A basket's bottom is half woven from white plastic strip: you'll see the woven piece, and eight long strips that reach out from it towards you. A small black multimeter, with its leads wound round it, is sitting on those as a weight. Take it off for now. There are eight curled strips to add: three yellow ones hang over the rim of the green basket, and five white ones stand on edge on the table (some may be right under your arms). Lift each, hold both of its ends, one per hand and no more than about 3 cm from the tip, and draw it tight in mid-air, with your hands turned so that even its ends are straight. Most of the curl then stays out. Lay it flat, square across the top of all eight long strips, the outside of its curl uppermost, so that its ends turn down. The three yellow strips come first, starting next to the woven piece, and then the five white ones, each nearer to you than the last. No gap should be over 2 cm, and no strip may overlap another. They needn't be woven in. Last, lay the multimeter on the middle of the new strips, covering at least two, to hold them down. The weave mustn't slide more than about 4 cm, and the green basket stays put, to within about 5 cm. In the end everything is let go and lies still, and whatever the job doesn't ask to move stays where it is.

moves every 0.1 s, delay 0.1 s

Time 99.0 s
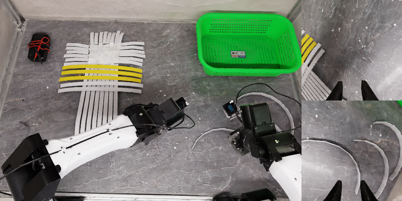C566 R582693300513593534589474537028 L512697319510589544559531425028

R541526452476515516500 L570509470483478494500
R529528460478515518500 L568513470481477493500
R510528474484510516500 L550520471479477493500
R500526485490507512500 L534526473478478494500
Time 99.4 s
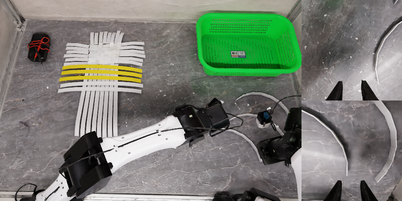C566 R599702290506599510598492519028 L541701313516593532574511433028

R494515493496502508500 L510526476483483498500
R493509494497501506500 L499523480488487500500
R494503494498501504500 L494513486494492501500
R494501492498501504500 L494506492497495501500
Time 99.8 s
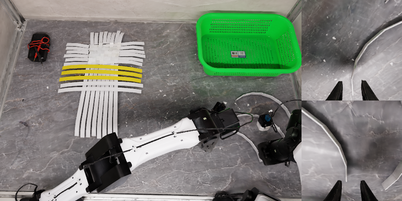C566 R598706290503600509598496519028 L544711307515597520582499443028

R494501490497502504500 L497497495499497501500
R493501489497502504500 L499493497
R493501489497501504500 L498492498
R493501489497501504500 L498492498
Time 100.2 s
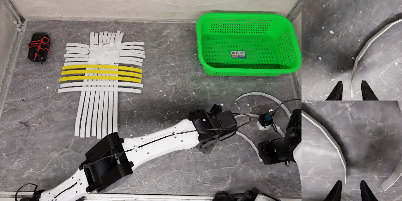C566 R598706290502600509598496519028 L544712306514597518583498444028

R495499492497501503500 L498492498
R496498494 L498493499
R498498497 L498495500
L498496502
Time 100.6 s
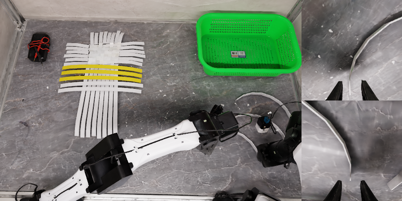C566 R597707288499600506598500518028 L544711305514597518583498445028

L498496503
R501499502 L500497502
R501499502 L500498502
R501499502 L500498501
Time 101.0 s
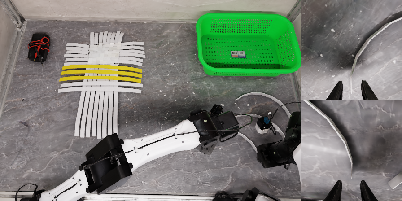C566 R596706288499600505598500518028 L543710306513597519583500445028

R502499502 L501498501
R502499502
R501499502
R501499502
R501499502
R502499502
R500508505 L496511496
R498517508501499500500 L493522491501500499500
R497521508 L491525490
R496524504 L496519491
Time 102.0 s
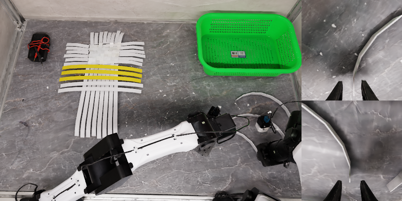C566 R597709290500600507598499519028 L539716304510598518583502445028

R497517502500500500492 L506503496502499496492
R499511500500501500492 L506497498501499497492
R499508499500501501486 L504497498500500498486
R498507497499500501490 L503497499500500499491
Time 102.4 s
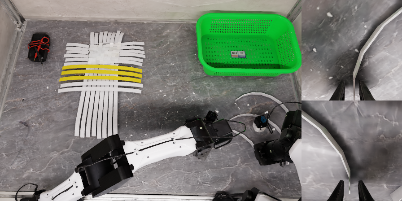C566 R597711291500600508598498518017 L540717303512597520584501445017

R497507496498500501495 L503498499500500499495
R496507495 L503498499
R497507495
R497507495 L500501498
